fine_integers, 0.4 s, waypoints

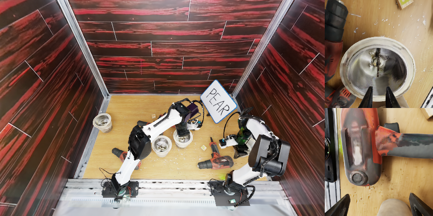R 185 -354 86, -27 18 -95, 96 11 -25, 84. L 272 -55 142, 2 -11 -99, -99 -17 0, 17. Camera -134 62 897, 63 0 -78, 0 -100 -1
18461,-35388,8554,-18989,-20780,722,8445,27164,-5456,14212,23440,-19770,1370,1691

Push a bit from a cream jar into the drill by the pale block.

16268,-34582,9362,-18327,-20122,1280,8502,27165,-5457,14203,23451,-19757,1367,1644
